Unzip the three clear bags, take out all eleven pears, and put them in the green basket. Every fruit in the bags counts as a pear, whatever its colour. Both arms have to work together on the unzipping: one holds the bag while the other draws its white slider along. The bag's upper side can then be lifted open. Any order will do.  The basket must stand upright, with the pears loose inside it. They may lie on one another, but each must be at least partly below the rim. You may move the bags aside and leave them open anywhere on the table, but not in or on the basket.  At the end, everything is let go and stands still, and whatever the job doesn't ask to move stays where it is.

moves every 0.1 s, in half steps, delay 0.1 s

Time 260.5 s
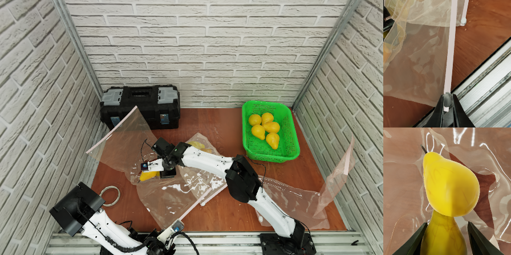C551 R466713356456590508478481596060 L480706293528569567575528440012

R496492496 L496500502
R496492496 L496500502
R496492498498500504495 L494500503
R494494497498500504495 L496500502
R494492501500500504492 L496500502
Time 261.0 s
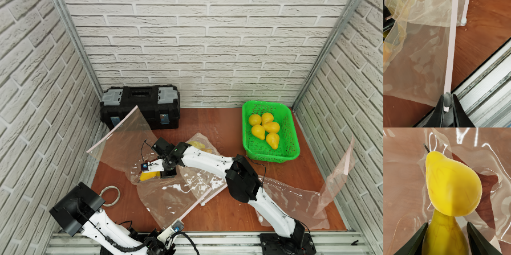C551 R466713355457590507477482596055 L480706293527569567575529440013

R494492501500502504492
R494492503500502504492
R494492505502502504492
R495492507502502504492
R495492507502502504492 L504502498
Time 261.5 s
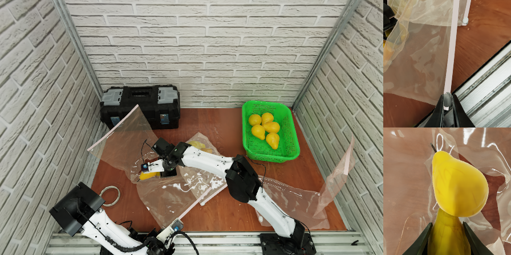C551 R466713355457590505476483596042 L479706294526568568575530441013

R495492507502502504492 L504502498
R495494507502502502492 L504502498
R497494506504502502492 L504502498
R498494504504502502494 L504502498
R500496504 L504502498
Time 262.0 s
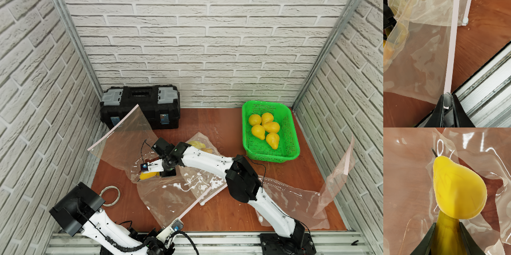C551 R465713354455589505477483596031 L479706294526568568575530441013

R500496504 L504502498
R503496506 L504502498
R502496504 L504502498
R509496513 L504502498
R518494520 L504502498
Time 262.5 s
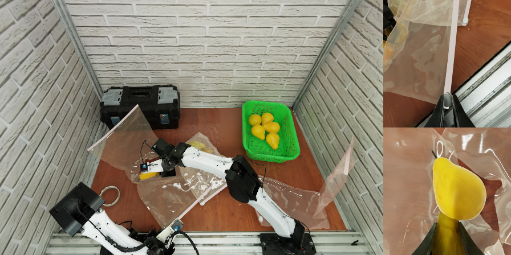C551 R465713354455589506477482596030 L479706294526568568575530441013

R525492528 L504502498
R532490535
R525490532
R519490524
R518450520
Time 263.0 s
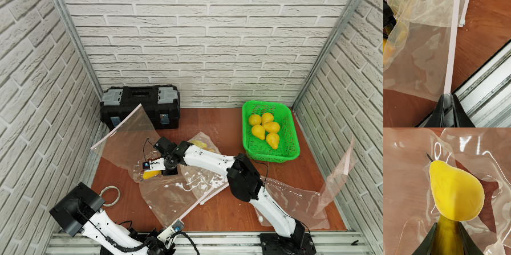C551 R467713356455589506478483596030 L480706294527568568574530440013

R520406520
R520366520 L496502498
R514336521 L496502498
R509376511
R507442491496494500500
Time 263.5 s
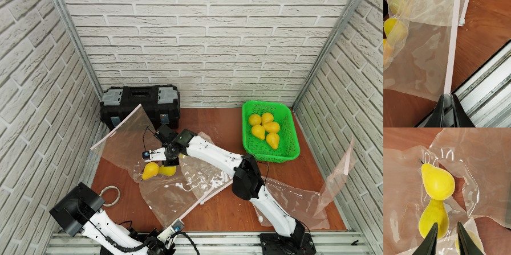C551 R469693361454588511481478596029 L480706294527568568575530440013

R514518480489492489500
R508534479489492489500
R495522488494492497500
R487506493496494504500
R485496495499494506500
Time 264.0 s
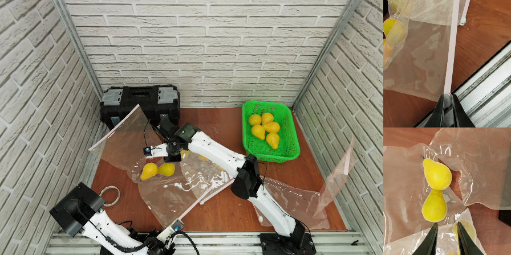C551 R473691360459591508479482596029 L480706294526569568575530441013

R485494495499496506500
R486494497499496506500
R490498499
R496504496
R500504498
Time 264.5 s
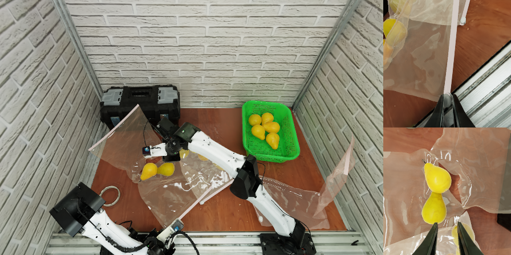C551 R471690360456589507478482596029 L480706294526569568575530441013

hold
hold
R500504500
hold
R500504500
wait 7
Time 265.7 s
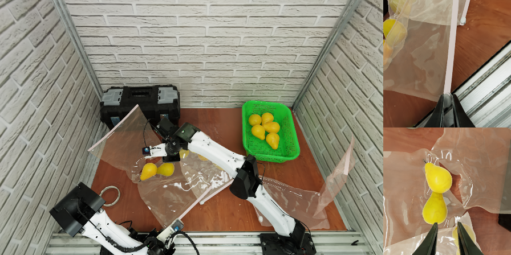C551 R471690360456590506478482596029 L480706294526569568575530441013

hold
R509512493502508498539
R517522486501514494539
R524520479503520494521
R513480487512524503500
R507454493517526508500
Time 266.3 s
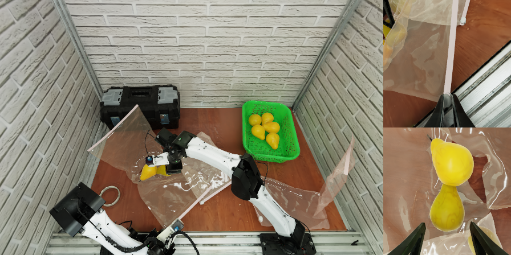C551 R476705355468594504481489598068 L480706294526569568575529441013

R508450495517526510500
R506456497513520509500
R500458504511514507500
R493476507507508505500
R487492511505506506500
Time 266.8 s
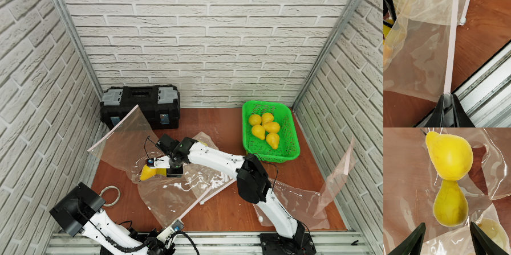C551 R477704354467594512490484598068 L480706294526569568575529441013

R481504514505504508500
R480516516505504506500
R485518514504504504500
R487518511
R491516509
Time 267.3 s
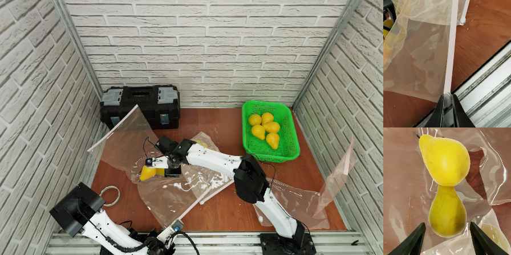C551 R474707355465592514492482598068 L480706294526569568575529441013

R493518507
R496514504
R498516502
R500518502
R500522502
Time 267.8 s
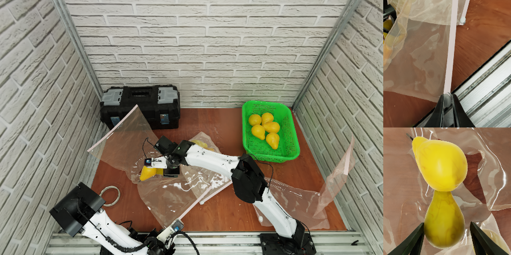C551 R472709357463591516492480598068 L480706294526569568575529441013

R500524500
R504522498495502494500
R508520495495502494500
R510518495495502494500
R511516493495502494500
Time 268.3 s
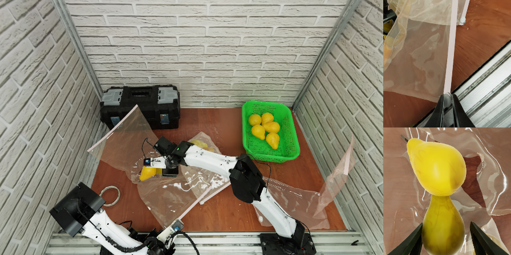C551 R471710358462591517493479597068 L480706294526569568575529441013

R511516493495502494500
R511516493495502494500
R511516493495502494500
R512516495495502494500
R510516495495502494500
R510514495495500494500
R509514493495500494500
R509514493495500494500
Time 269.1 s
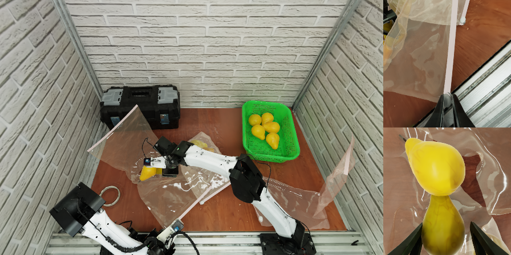C551 R471710358462591517494479598068 L480706294526569568575529441013

R507512493497500494500
R507510493497498494500
R507510493497498494500
R507510493497498494500
R507508493
R507508493
R505506493
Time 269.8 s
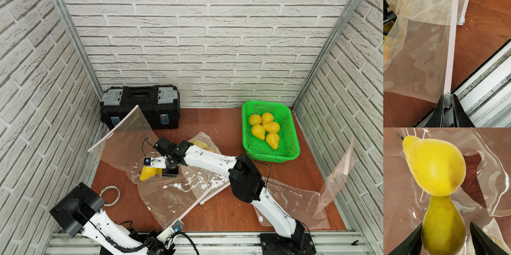C551 R471711358463591517494480598068 L480706293527569567575529440013

R506506495
R506504495
R504504496
R504504496
R504504496
R504504496
R504504496
R504504496
R504504496
R504504496
R504504496
R504504496
R504508496500500498495
R504512496500500498495
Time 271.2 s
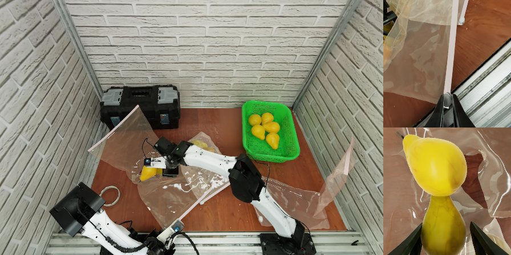C551 R471711358463592516494480598067 L480706293527569567575529440013

R504510498500500500494
R502508498
R502506498500500500492
R502504498500500500492
R502502498500498500492
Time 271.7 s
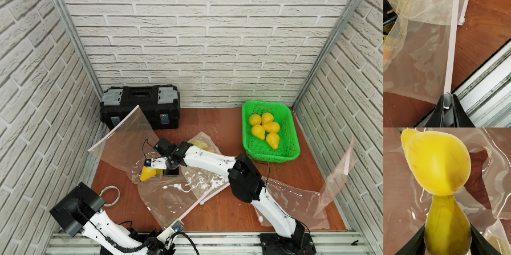C551 R472713358464592516494481598053 L480706293527569567575529440013

R500498500500500500492
R500498500500500500492
R500498500500500502492
R500496500500500502495
R500496500500500502495
